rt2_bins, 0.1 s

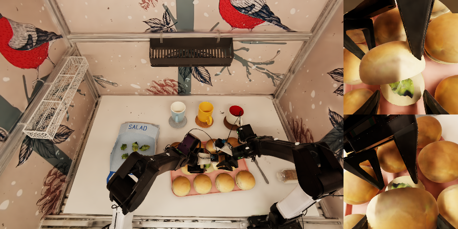R 275 -128 62, 4 77 -63, 96 -22 -20, 70. L 274 -71 48, 7 -65 -76, -96 17 -23, 62. Camera -74 108 897, 61 -5 -79, -10 -99 -1

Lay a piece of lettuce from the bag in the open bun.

0 128 127 127 118 129 127 68 129 135 137 131 126 128 126
